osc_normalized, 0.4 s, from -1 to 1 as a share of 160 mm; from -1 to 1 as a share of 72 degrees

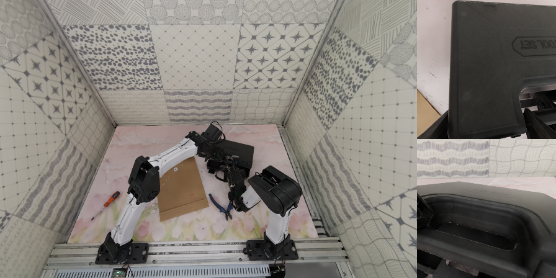R 369 -179 73, 95 -4 -31, -4 -100 0, 0. L 410 -84 116, 35 -31 -89, -39 -91 16, 80. Camera -110 -42 874, 64 -1 -77, -2 -100 0

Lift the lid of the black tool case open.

[-0.002, 0.002, -0.003, 0.000, 0.000, 0.001, 1.00, -0.004, -0.001, -0.007, -0.002, 0.000, -0.001, -1.00]
